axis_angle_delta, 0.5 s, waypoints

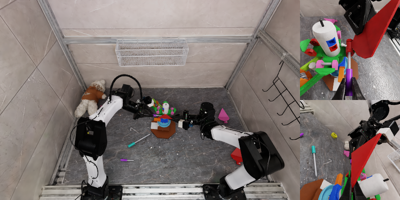R 319 -51 216, 15 98 -10, 66 -3 75, 3. L 354 57 200, -10 -87 -49, -99 11 1, 10. Camera -122 67 897, 64 -1 -77, -1 -100 0

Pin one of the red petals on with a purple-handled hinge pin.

right position: -0.1 0.1 0.0; rotation: 0.26 -0.33 -0.91 0.5; gripper: 0.0
left position: 0.0 -1.4 -0.1; rotation: -0.54 -0.22 0.81 0.5; gripper: 0.0
